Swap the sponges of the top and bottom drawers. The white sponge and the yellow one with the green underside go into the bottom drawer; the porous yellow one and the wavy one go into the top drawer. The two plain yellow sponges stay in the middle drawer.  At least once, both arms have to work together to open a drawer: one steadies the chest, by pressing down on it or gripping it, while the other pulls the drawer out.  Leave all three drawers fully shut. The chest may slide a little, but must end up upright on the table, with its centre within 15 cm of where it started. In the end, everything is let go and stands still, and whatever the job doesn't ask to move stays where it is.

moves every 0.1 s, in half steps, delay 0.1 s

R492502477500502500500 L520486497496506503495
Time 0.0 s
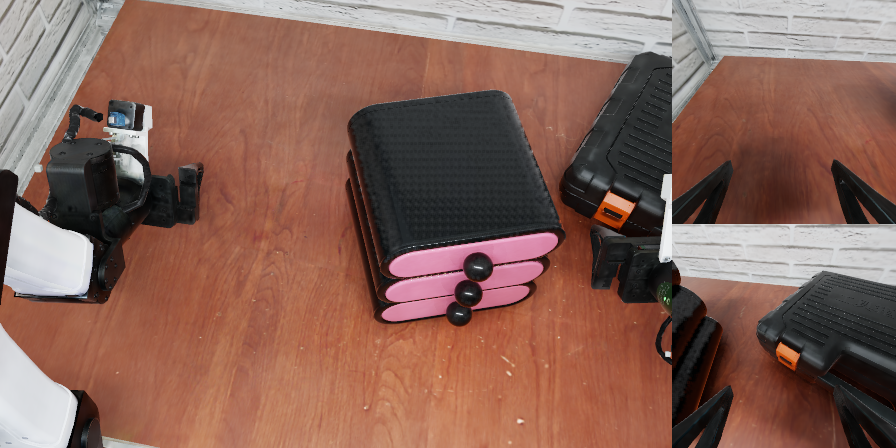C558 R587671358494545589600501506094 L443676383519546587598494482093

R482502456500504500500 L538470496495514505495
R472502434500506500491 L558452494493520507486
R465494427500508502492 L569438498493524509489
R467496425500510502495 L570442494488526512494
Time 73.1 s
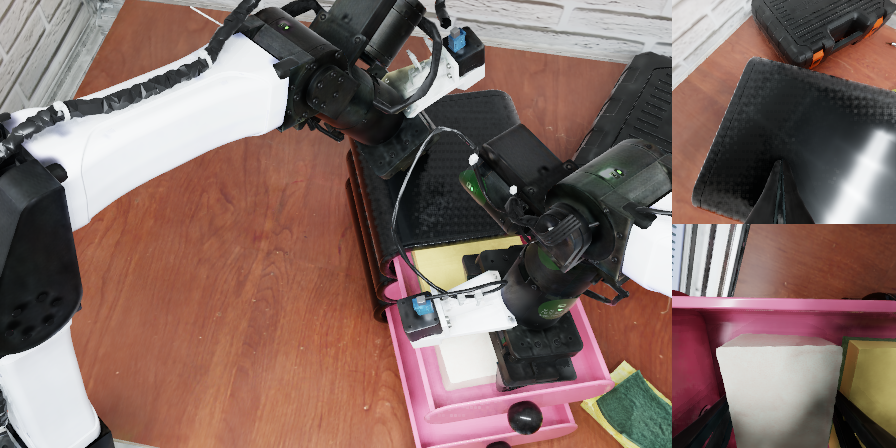C558 R536659315484599496480501598072 L522645366555578528545500411000

R500498498500500500460 L493522493495500507500
R500498498500500500460 L493524493495500509500
R500498498500500500460 L493524495493500507500
R500498498500500500460 L493524495493498507500
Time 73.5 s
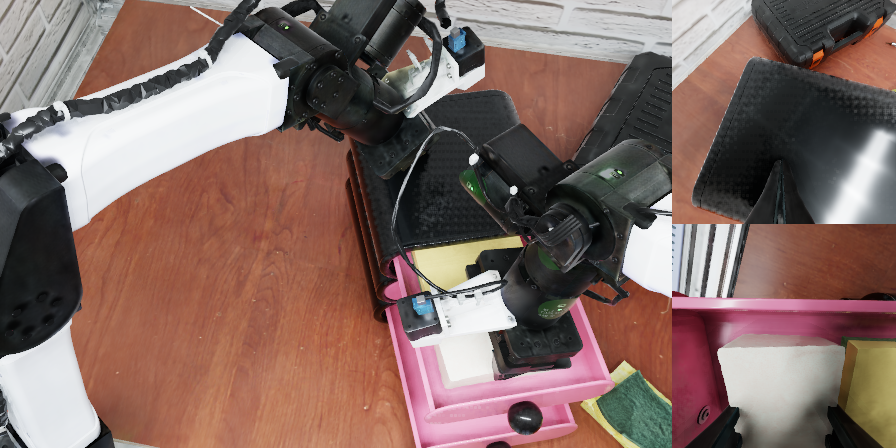C558 R536659315484599496480501598058 L522645366555578528545500411000

R500498498500500500460 L493522495493498507500
R500480500 L493522493495500509500
R500464500 L493524495495500509500
R500436502 L493524495493500507500
R499414504 L493522495493498507500
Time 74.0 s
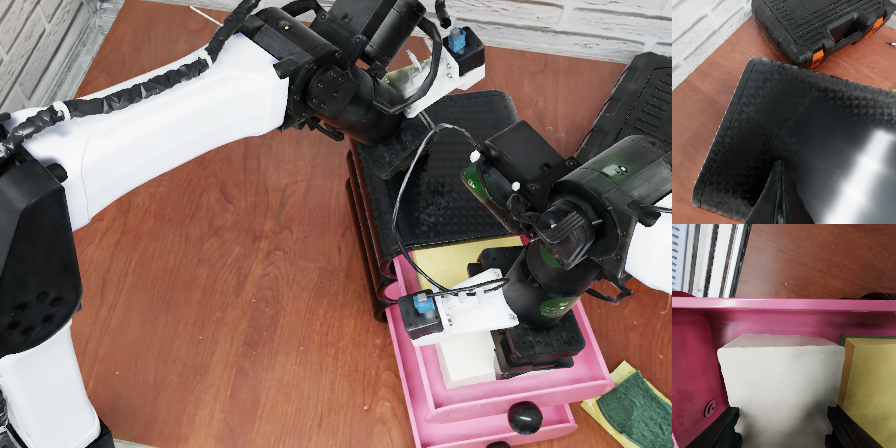C558 R536655315484599497480500598058 L522645366555578528545500411000

R502418500 L493524495493498507500
R507434495495500495490 L493524495493500509500
R510468490491500493490 L493524495495500509500
R508492490490500492490 L493522495495500507500
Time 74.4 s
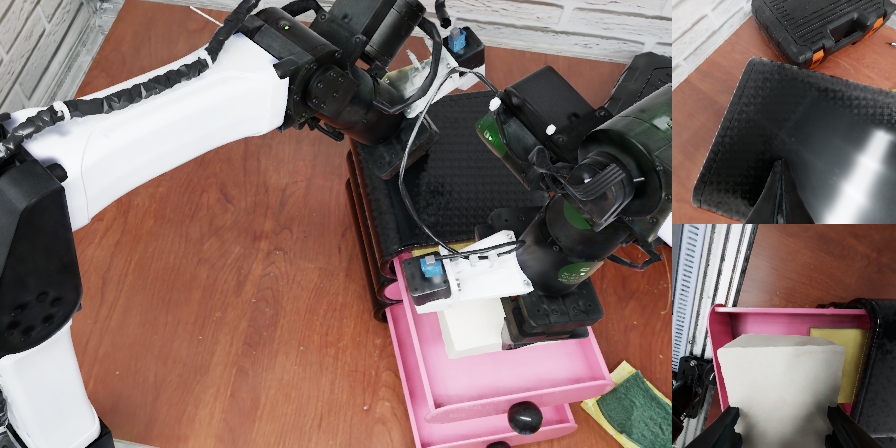C558 R535641316481598500480496598058 L522645366555578528545500411000

R507508495490500492490 L493522495493498507500
R504508499493500493490 L493524495493498507500
R500506502495500497490 L493522493495500509500
R499504504 L493522495495500509500
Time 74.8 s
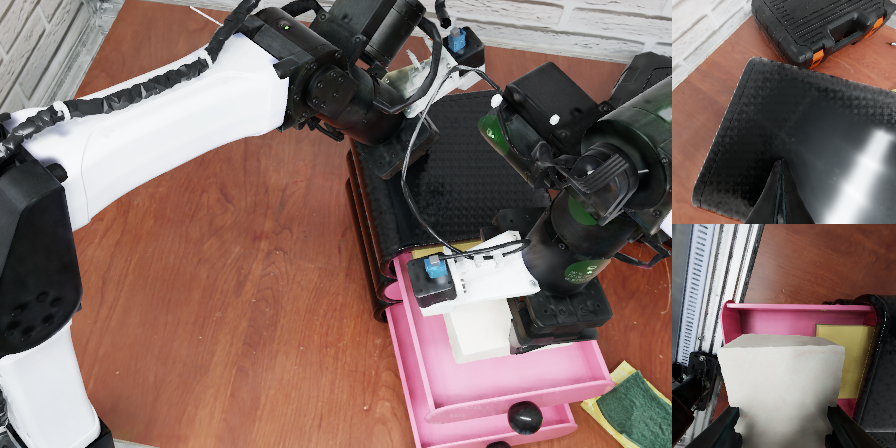C558 R536642315483599497480500598058 L522645366555578528545500411000

R499504506 L493522495495500507500
R499502504 L493524495493498507500
L493522495493498507500
L493524495495500509500
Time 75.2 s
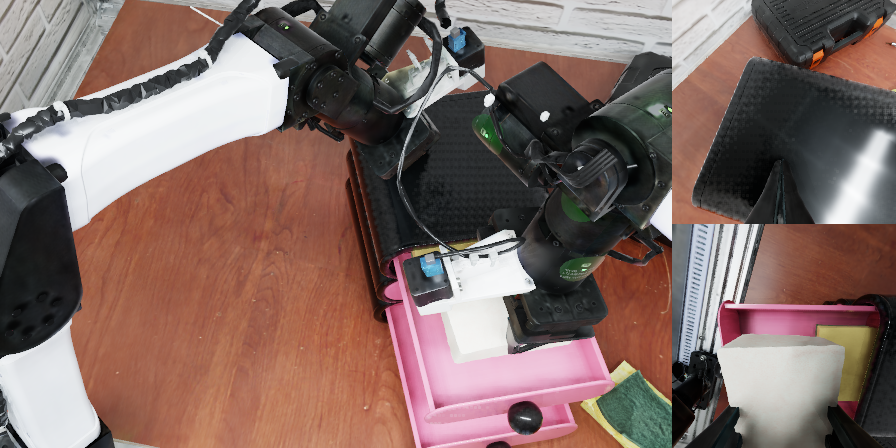C558 R536643315484599496480501598058 L522645366555578528545500411000

L493524495495500507500
L493524495493500509500
L493524493493498507500
R478494490500504500490 L493524493493498507500
R454490480500508500490 L493524495493500509500
R430486469500512500490 L493524495493500509500
R421488465500516498490 L493522495495500507500
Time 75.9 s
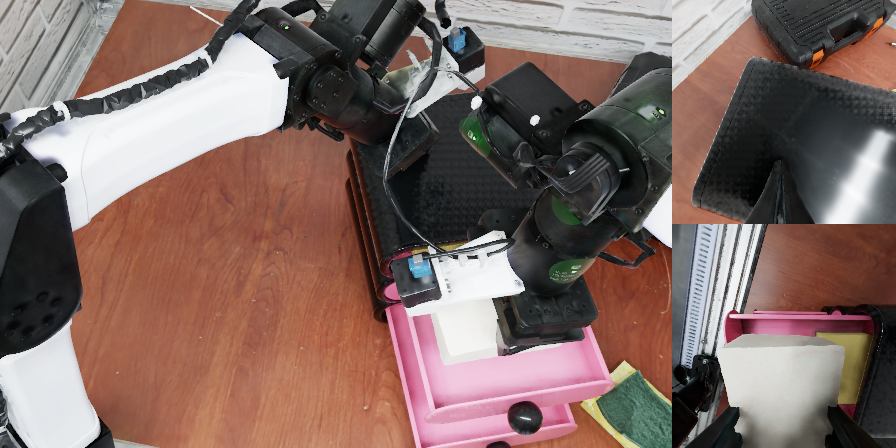C558 R530641313483598496480500598058 L522645366555578528545500411000

R421490467499520496490 L493522495493498507500
R448494481501520496490 L493524493493498507500
R448498483501522496490 L493524495495500509500
R444502481501522496490 L493524495493500509500
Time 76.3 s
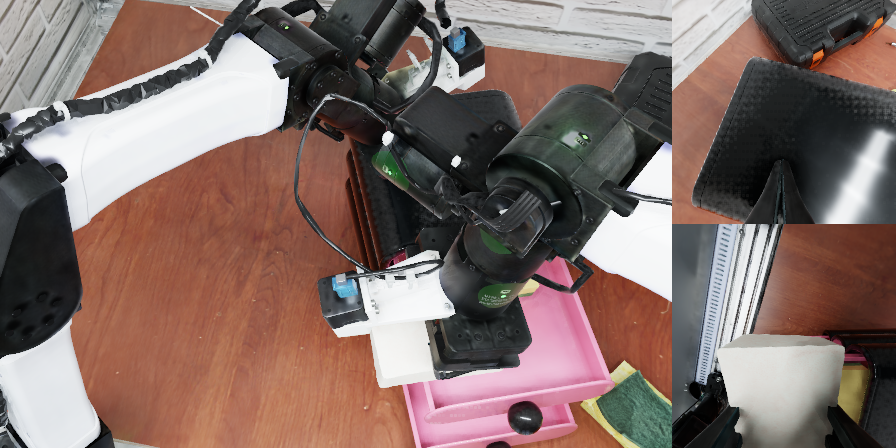C558 R519639308483598496486501599058 L522645366555578528545500411000

R425502476504522497490 L493522495493500507500
R438504480504518497490 L493522495495498507500
R439516486504522497490 L493524495493498507500
R434524493504526499490 L493524495493500509500
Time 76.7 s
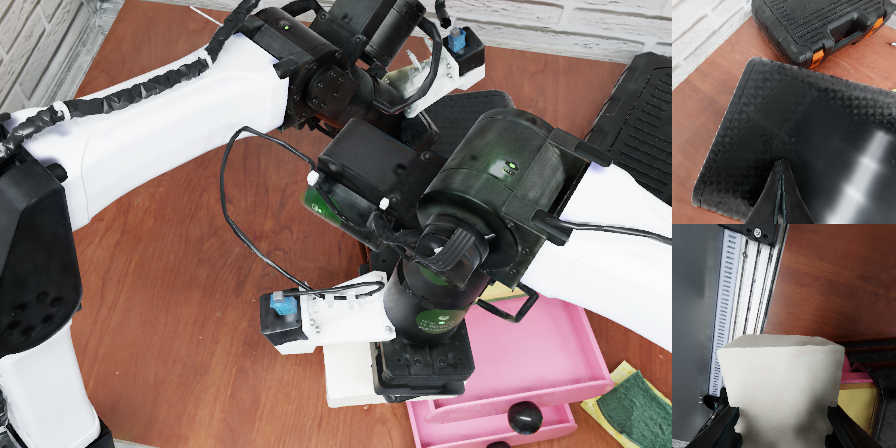C558 R508640302484599496492503600058 L522645366555578528545500411000

R421534491506526499490 L493524493493500509500
R434528495506520501490 L493524493495500507500
R444542506507522503490 L493522495493500507500
R452556514509526505490 L493524495493500507500
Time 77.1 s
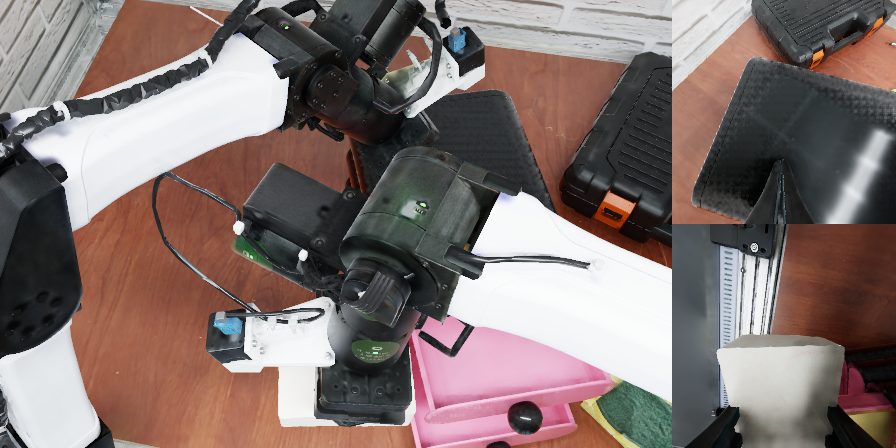C558 R498645300486599497502503600058 L522645366555578528545500411000

R450574517509528503490 L493522495495500507500
R457570511506522501490 L493522493495500509500
R465578518506520501490 L493522495493498507500
R476580524507520503490 L493524495493498507500
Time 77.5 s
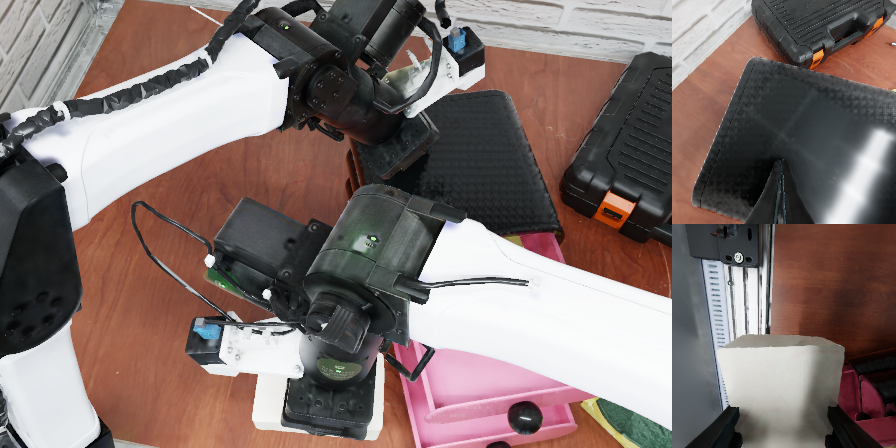C558 R494655300487599498511503599058 L522645366555578528545500411000

R480590528509522503490 L493524493493500509500
R482576525509518503490 L493522495495500509500
R485578531509518505490 L493524495495500507500
R490580536509520507490 L493524495493498507500
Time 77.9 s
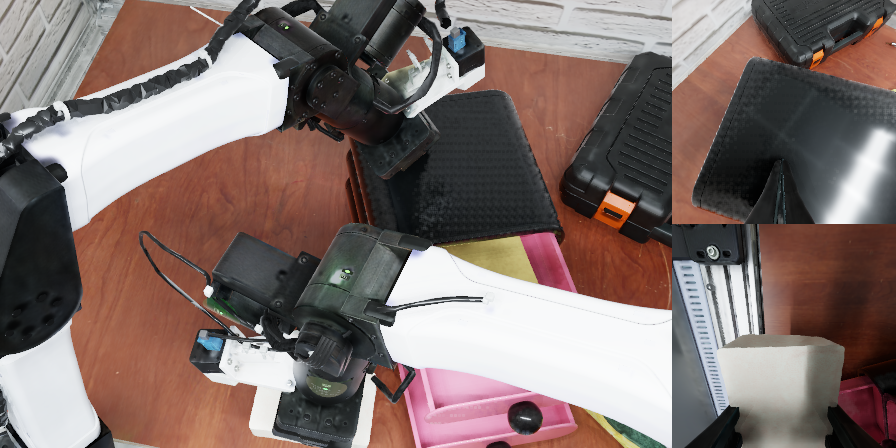C558 R493666301487599499518503598058 L522645366555578528545500411000

R497590539509520505490 L493524495493498507500
R496576535509518505490 L493524495493500509500
R494576538509518505490 L493524495495500509500
R494580536509516507490 L493522495495500507500
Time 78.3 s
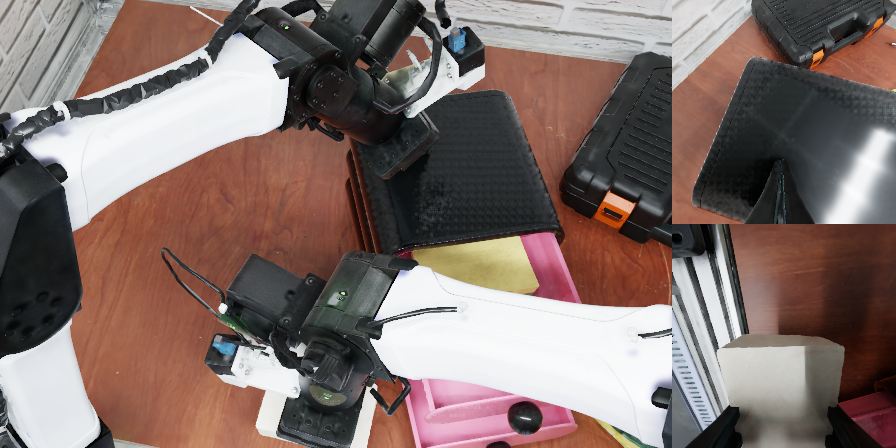C558 R494679304487599500526503596058 L522645366555578528545500411000

R498578535509516505490 L493524495493498507500
R499576529509512503490 L493522493493498507500
R494566523509508505490 L493524493493500509500
R493544517509504505490 L493522495495500509500
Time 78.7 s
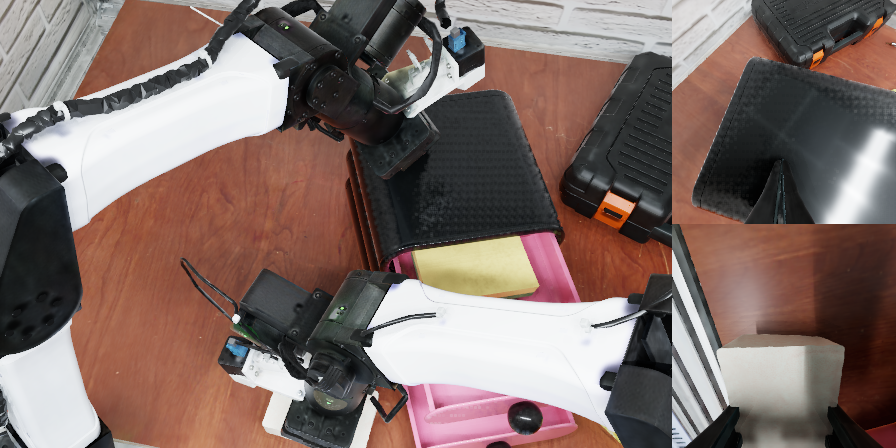C558 R495689306487599501530503595058 L522645366555578528545500411000

R494526515509504503490 L493522495495500507500
R496514515507504503530 L493524495493498507500
R498512513506504501530 L493524495493498507500
R502512510506504501526 L493524495493500509500
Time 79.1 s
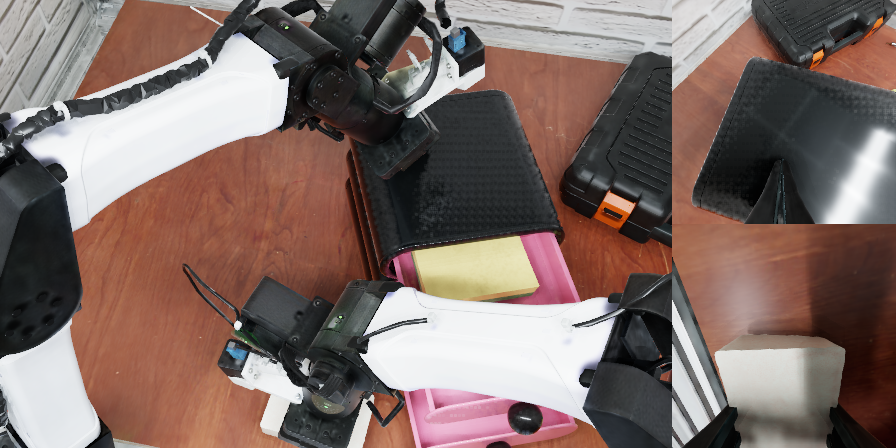C558 R494691306485599502531503595086 L522645366555578528545500411000

R504512510506504499500 L493522495495500509500
R505512507 L493524495495500507500
R503508506 L493524495493498507500
R503490504 L493524495493498507500
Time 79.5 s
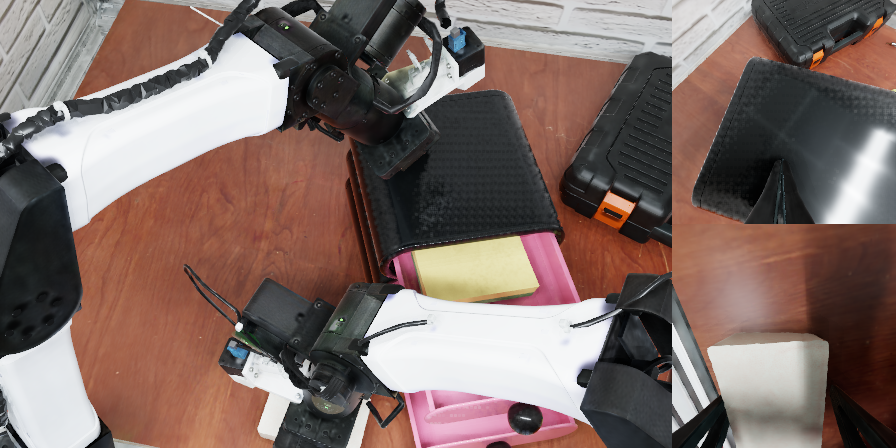C558 R494692307485599504532500595086 L522645366555578528545500411000

R502472502 L493524493493500509500
R502444500 L493524495495500509500
R500418500 L493524495495500507500
R496406503 L493522495493498507500
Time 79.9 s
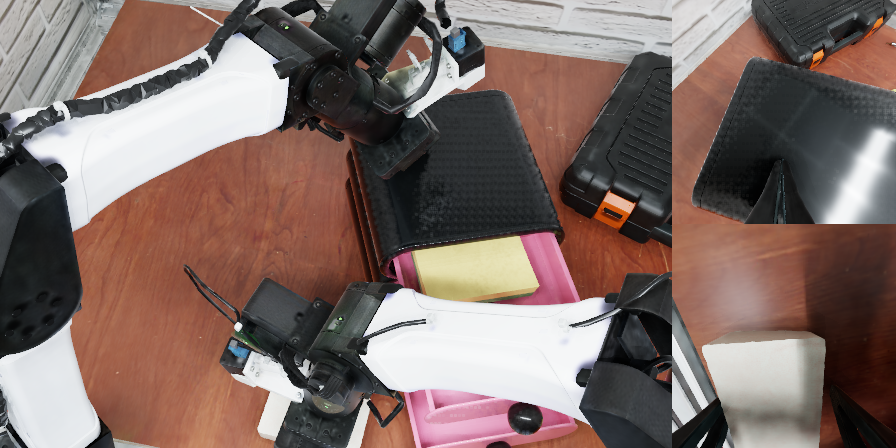C558 R495690307488599504532500595086 L522645366555578528545500411000

R498404502 L493522493493498507500
R500424500 L493522495495500509500
R504446497 L493524495495500509500
R504462497 L493522493493500507500
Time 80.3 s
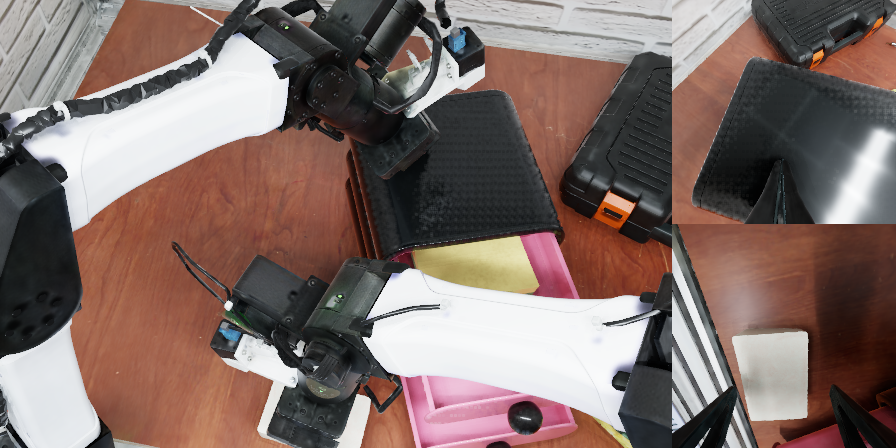C558 R494682308487599504532500595086 L522645366555578528545500411000

R502466498 L493524495493498507500
R498464500 L493522495493498507500
R496464501503498506500 L493522495495500509500
R494466503503498506500 L493524495495500509500
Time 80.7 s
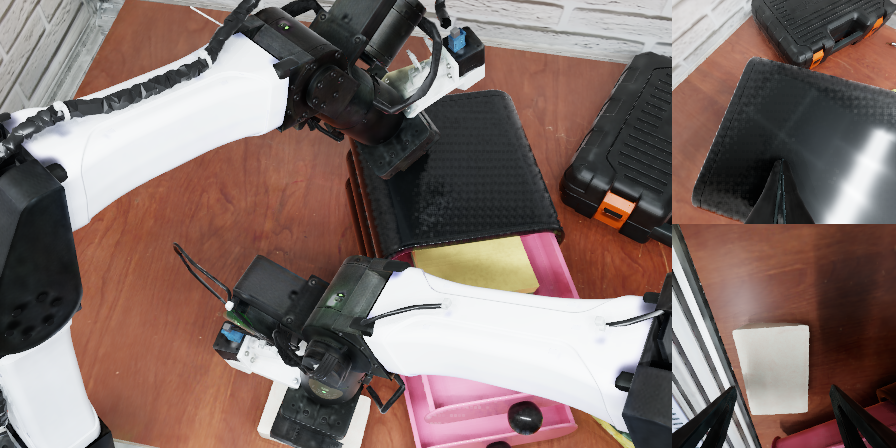C558 R495681308488599504532500595086 L522645366555578528545500411000

R494474503503498506500 L493522495495500507500
R496486501 L493522495493498507500
L493524495493498507500
R502504498 L493522495495500509500
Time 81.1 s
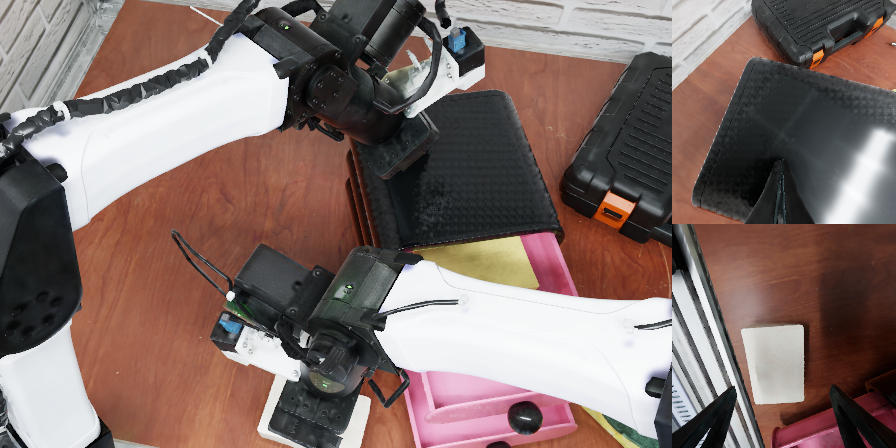C558 R494678308486599505532500595086 L522645366555578528545500411000

R500504498 L493522495495500509500
R500504500 L493524495493500507500
R500504500 L493522495493498507500
L493522493493498507500
L493524493495500509500
R500504500 L493524495493500509500
L493522495495500507500
L493522495493498507500
R505480505504496499496 L493524495493498507500
R510458510510492500500 L493522495495500509500
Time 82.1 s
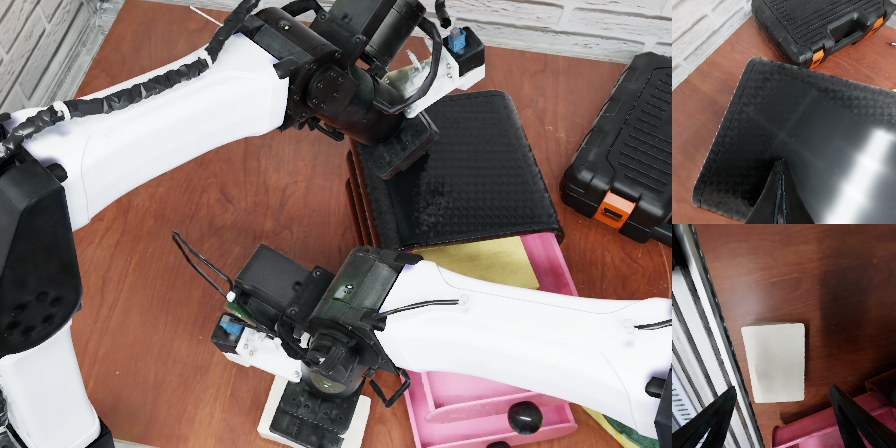C558 R494678308486599505531500595086 L522645366555578528545500411000

R521418519520484499487 L493524495495500509500
R531378527529478501490 L493522495495500507500
R548356532536472500483 L493522495493498507500
R565356533538470497488 L493524495493498507500
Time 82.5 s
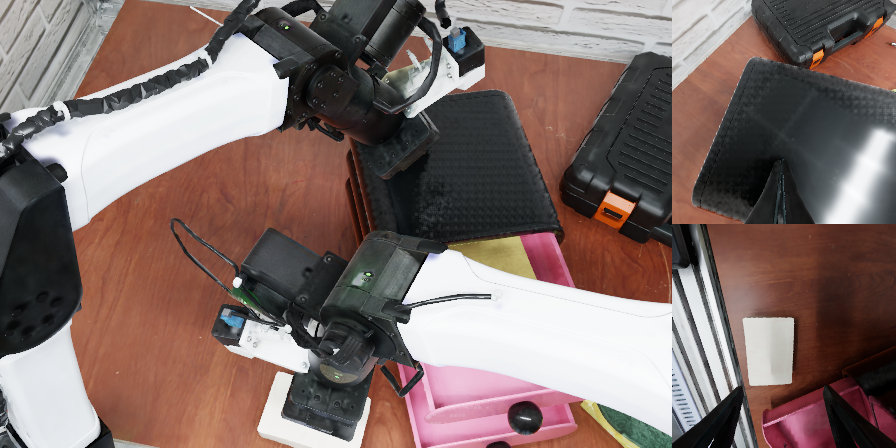C558 R497664311483597515522489597069 L522645366555578528545500411000

R589376531539470491479 L493524495493500509500
R602392529539468489485 L493522495495500509500
R604422527534470488475 L493524495495500507500
R603452523530472487483 L493522495493498507500
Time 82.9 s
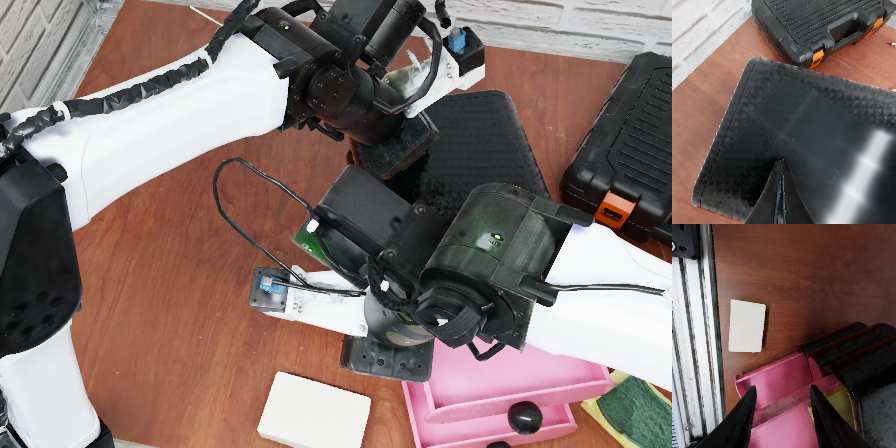C558 R510643316478592532509470595041 L522645366555578528545500411000

R595474522526474485490 L493524495493498507500
R562492518518480487500 L493524495495500509500
R555504527519480491480 L493522495495500509500
R557514535521478494480 L493524495493500509500
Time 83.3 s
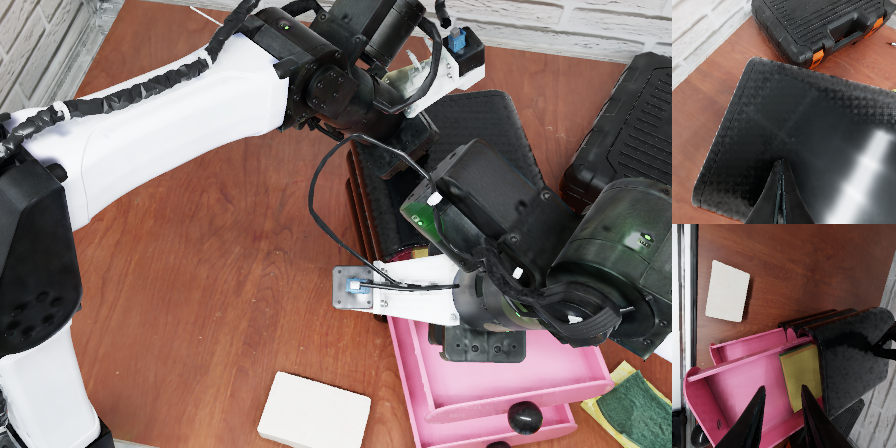C558 R522639319479589539498459591023 L522645366555578528545500411000

R568522541526476496489 L493524495493498507500
R552526556526476500487 L493522495493498507500
R527532564527474503488 L493522495493500507500
R507542566523474504500 L493524495495500509500
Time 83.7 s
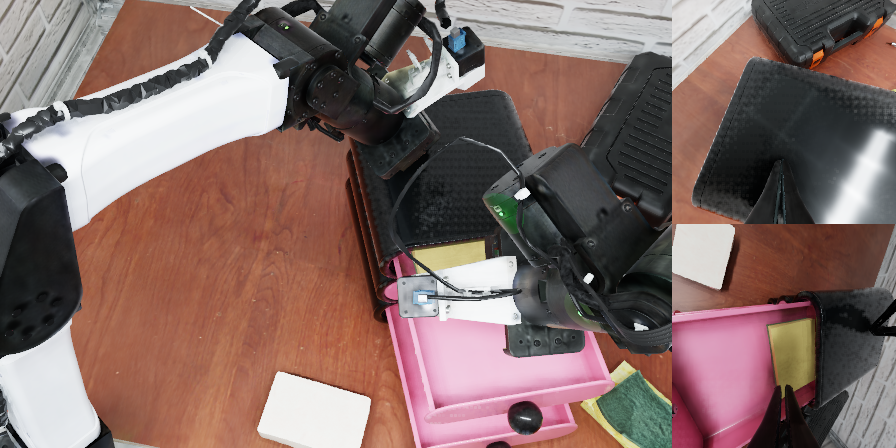C558 R536645325480586547490451586000 L522645366555578528545500411000

R489544565517478505500 L493522495495500507500
R475534565514484508500 L493524495493500507500
R468518550510488508500 L493524495493498507500
R475516531505492507500 L493522493493498507500
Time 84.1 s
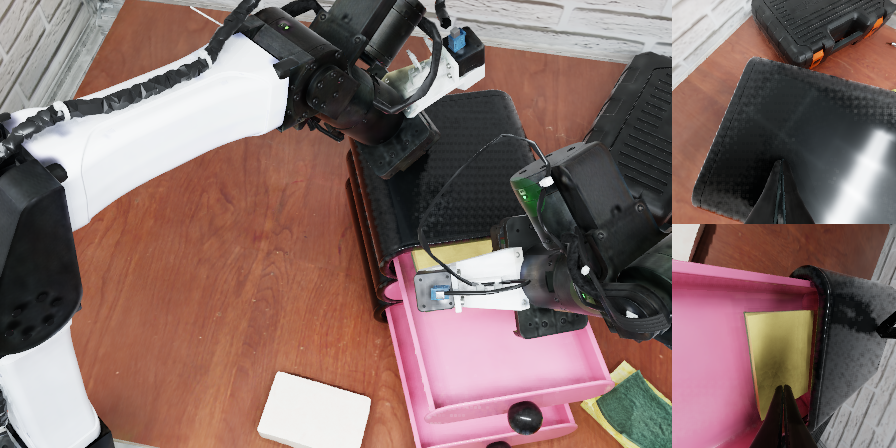C558 R537651334477583550484446583000 L522645366555578528545500411000

R482508511503494506500 L493522495495500507500
R487506506501496504500 L493522495495500509500
R489520504 L493524495493500509500
R490534504 L493522495493498507500
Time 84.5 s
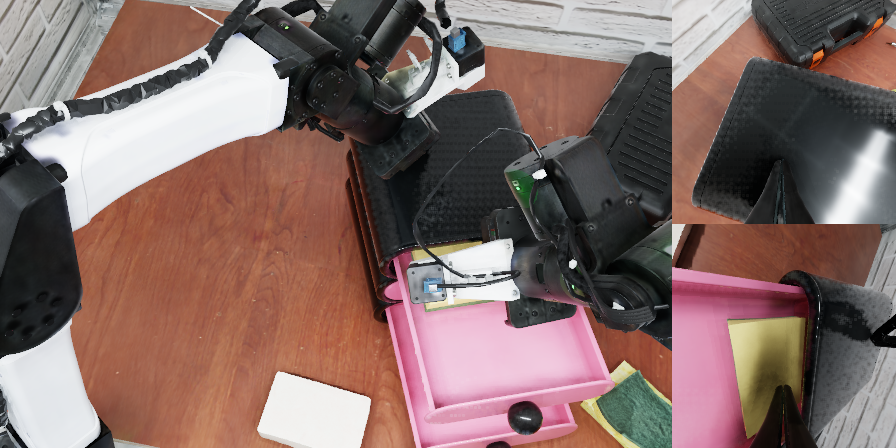C558 R535651336475582552483444581000 L522645366555578528545500411000

R490546504 L493522493493498507500
R493548505 L493524495493500509500
R491532508 L493522495495500509500
R493522505 L493524495493500507500
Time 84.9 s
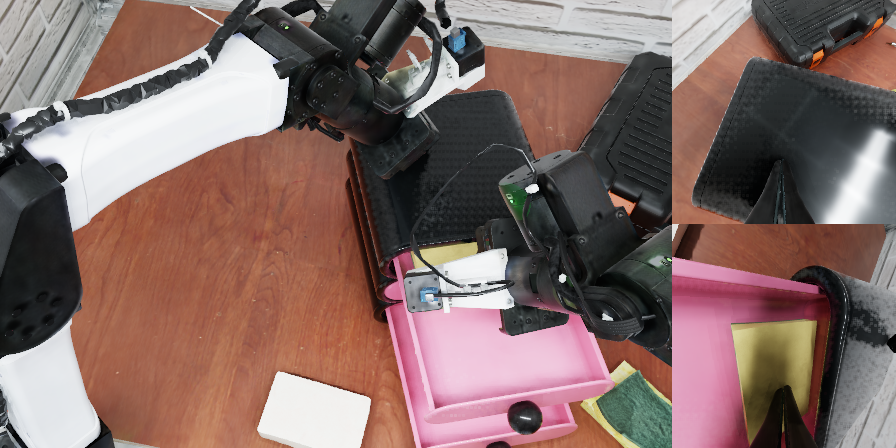C558 R535655336474581552484443580000 L522645366555578528545500411000

R497522484 L493524495493498507500
R504524465 L493524493493498507500
R508522450494500499500 L493524493495500509500
R513524437491500497500 L493522495495500509500
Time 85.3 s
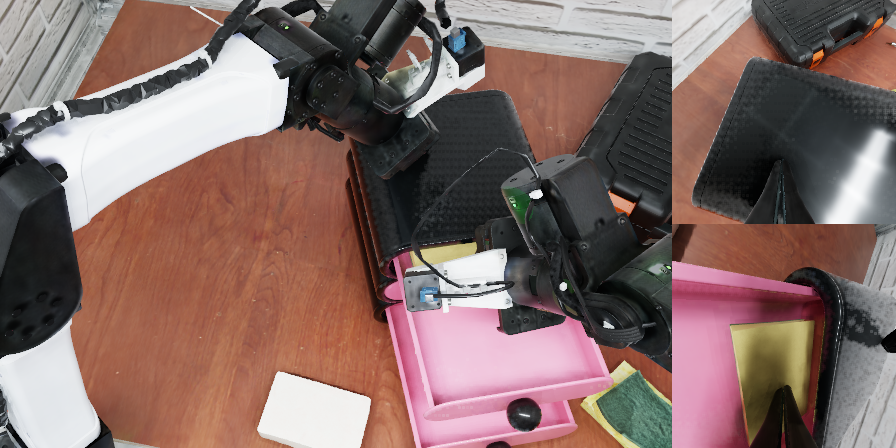C558 R535655335472579554484440579000 L522645366555578528545500411000

R515524433489502496500 L493524495493500509500
R519526432489504496500 L493524495493498507500
R523528433489504494500 L493522495493498507500
R523528433489506494500 L493524495493500509500
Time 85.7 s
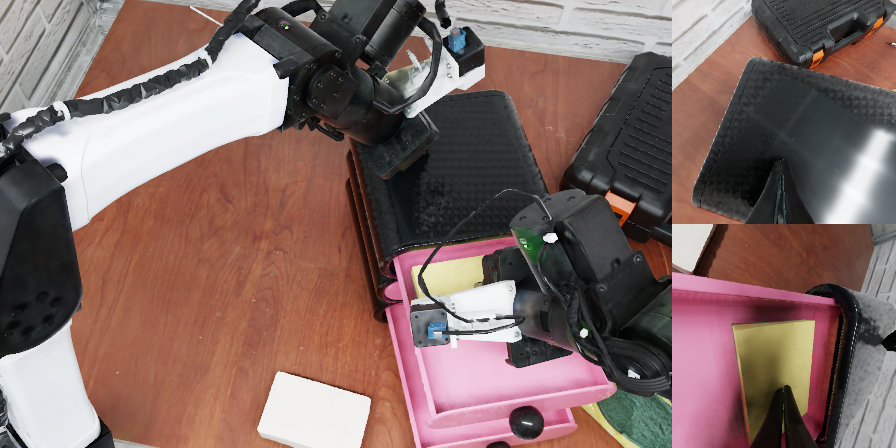C558 R535655327470578554483440578000 L522645366555578528545500411000

R523526435489506494500 L493522495495500509500
R525528435489506494500 L493522495495500507500
R524518451489506494500 L493522495493498507500
R521508468489506494500 L493524493493498507500
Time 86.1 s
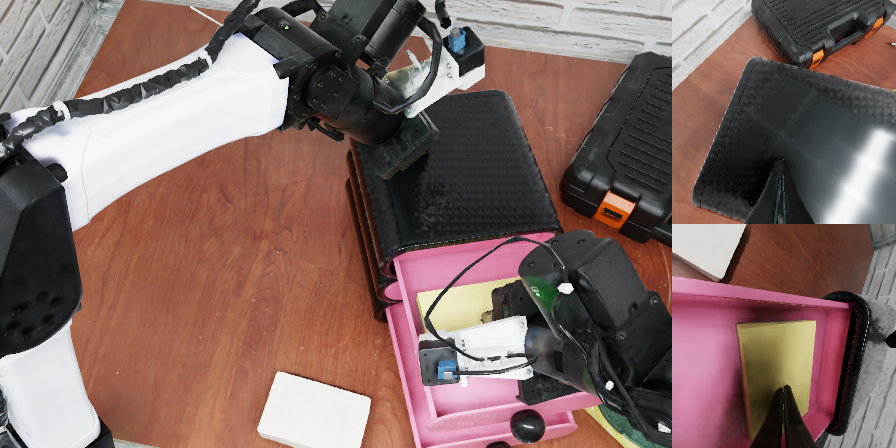C558 R537655319470578554483439578000 L522645366555578528545500411000

R517500481488506492500 L493522495495500509500
R512490486491506493500 L493524495495500509500
R508474488487506494514 L493524495495500509500
R505462491485504496508 L493522495493498507500
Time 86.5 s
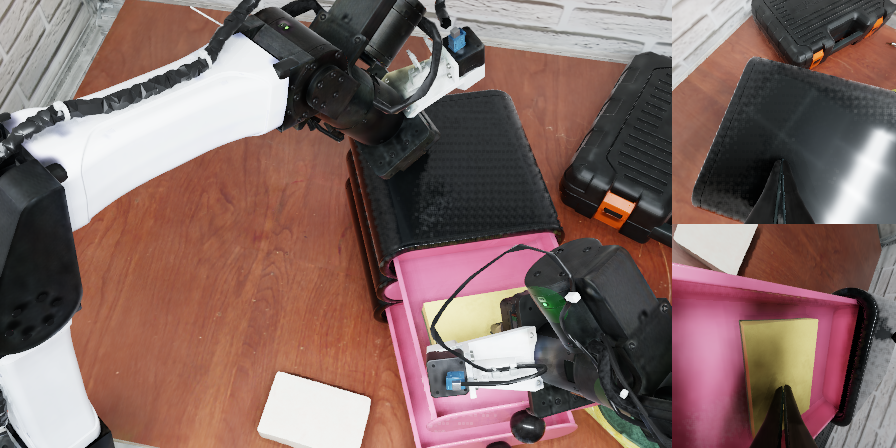C558 R538654317472581551482443580002 L522645366555578528545500411000

R501466494473504495528 L493524495493498507500
R505482491460504491521 L493524495493500507500
R506500485447504487539 L493522495495500509500
R506508477439502488526 L493524493495500509500
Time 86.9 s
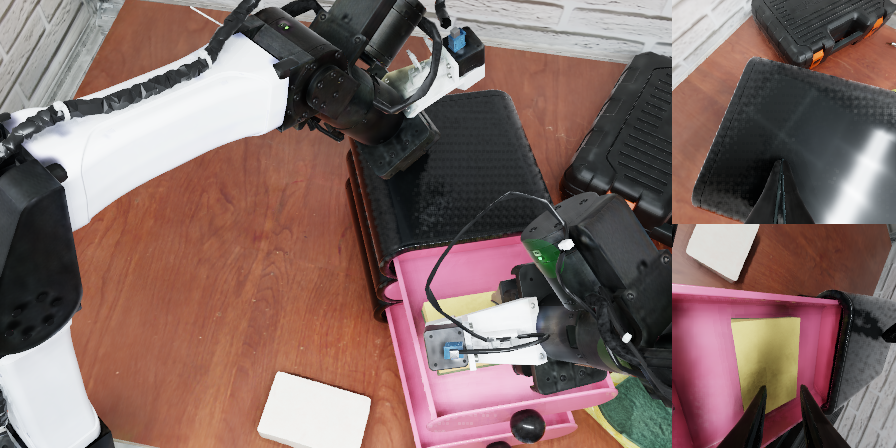C558 R538648319476588541482454587041 L522645366555578528545500411000

R505506469437500489538 L493522495493498507500
R506504464437498489525 L493522495493498507500
R506502462443498489527 L493524495493500509500
R508504462450496490514 L493522495495500509500
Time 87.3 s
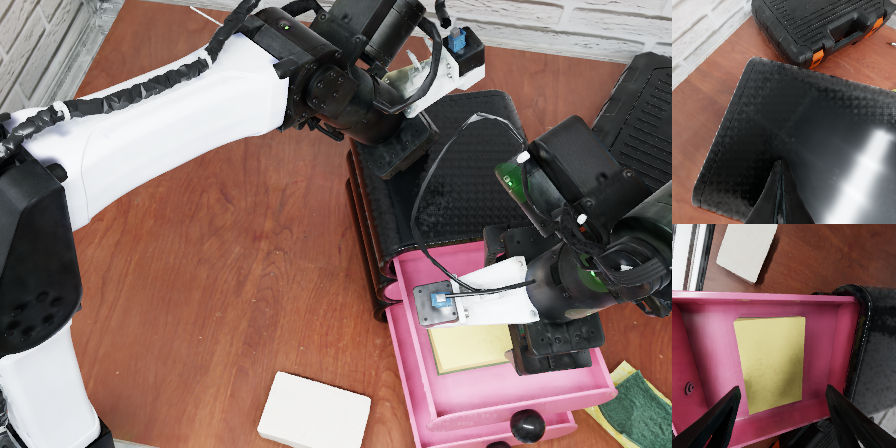C558 R537647319482597515482481597088 L522645366555578528545500411000

R508504464464498494508 L493522495495500507500
R507502468475498496500 L493524495493498507500
R505502473484498499500 L493524493493498507500
R503500479487498498500 L493522495495500509500
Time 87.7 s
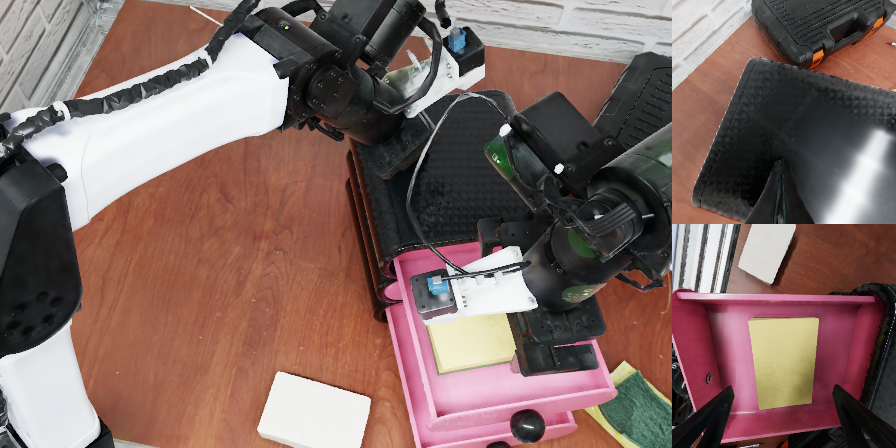C558 R538648317483598507481490598092 L522645366555578528545500411000

R502500486490500500500 L493522495495500509500
R500500488492500499500 L493524495495500507500
R501500492494500499500 L493522495493498507500
R499502494 L493524495493498507500
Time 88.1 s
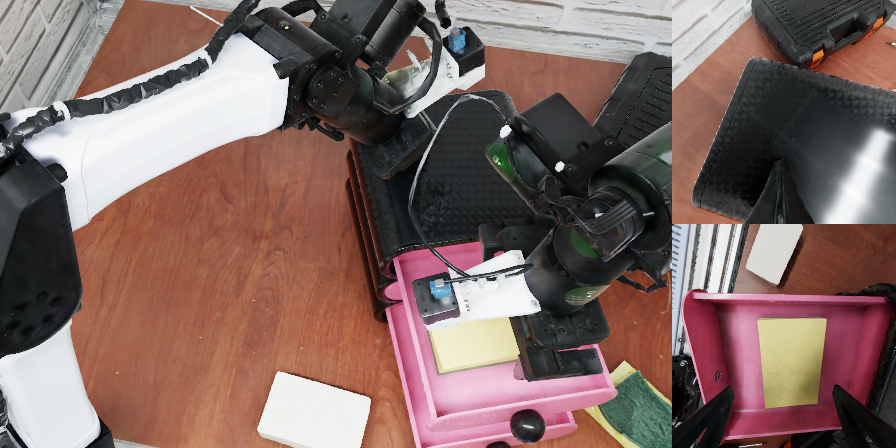C558 R538648316483598504481493598092 L522645366555578528545500411000

L493522495495500509500
L493524493493500509500
L493522493493500507500
L493522495493498507500
